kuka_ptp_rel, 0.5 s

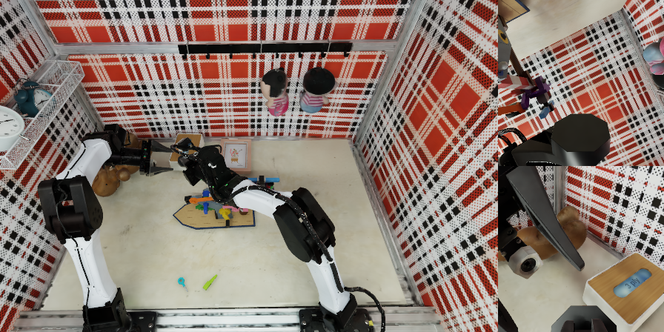R joints 46 121 90 17 -2 -6, 443 144 225, 67 71 -24, 74 -66 10, 12. L joints 7 122 107 -68 72 -70, 448 197 219, 15 -94 -31, 90 0 44, 58. Camera -133 -64 879, 64 0 -77, -1 -100 -1

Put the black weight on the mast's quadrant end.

R: PTP_REL {A1 -0.04, A2 -0.09, A3 0.05, A4 0.04, A5 -0.05, A6 -0.03}
R: GRIP(0.0)
